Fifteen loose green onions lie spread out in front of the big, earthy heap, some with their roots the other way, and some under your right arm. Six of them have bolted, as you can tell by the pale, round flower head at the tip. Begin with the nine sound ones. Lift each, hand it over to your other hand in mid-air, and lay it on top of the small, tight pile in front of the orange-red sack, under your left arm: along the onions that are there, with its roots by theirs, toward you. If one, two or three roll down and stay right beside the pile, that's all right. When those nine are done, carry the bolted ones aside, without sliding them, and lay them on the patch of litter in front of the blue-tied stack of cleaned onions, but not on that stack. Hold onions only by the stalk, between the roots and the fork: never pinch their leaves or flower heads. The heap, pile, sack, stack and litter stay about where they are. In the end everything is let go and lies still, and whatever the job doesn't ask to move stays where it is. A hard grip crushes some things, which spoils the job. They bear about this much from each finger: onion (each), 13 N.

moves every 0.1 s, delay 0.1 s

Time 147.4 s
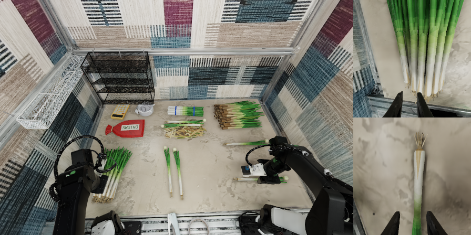C550 R589688312485599496502504600036 L407674303475595517596527490021

R501527512504501499500
R501519513505501499500
R501514513505500499500
R500508512505501499500
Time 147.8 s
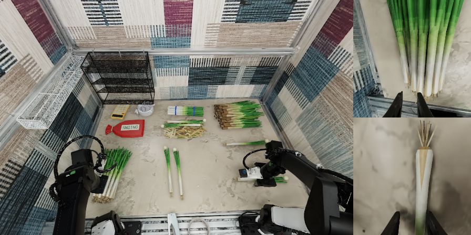C550 R589696311485599496502504600036 L407674303475595517596527490021

R500505510504501499500
R500503508
R500502506
R500501505
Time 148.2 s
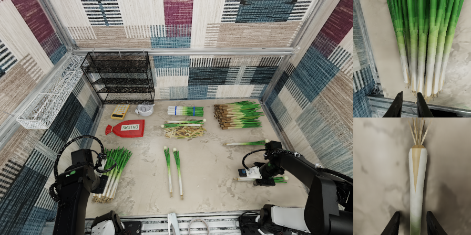C550 R589698313486599499502502600036 L407674303475595517596527490021

R500501505
R500501504
R500501503
R500501503
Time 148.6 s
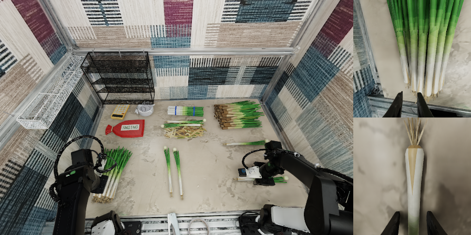C550 R589698313486599499503501600036 L407674303475595517596527490021

R500501503
R500501503
R500501503
R500501503
R500501503
R500501503
R500501503
R500501503
R500501501500499500486
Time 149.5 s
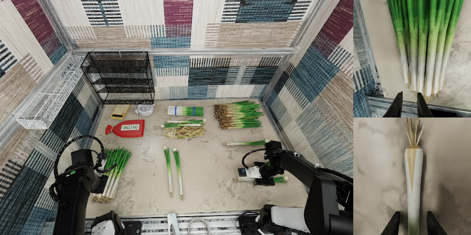C550 R589698313486599499503501600036 L407674303475595517596527490021

R500501500500499500486
R500501498500499500481
R500501496499499500488
R501489496499499500494
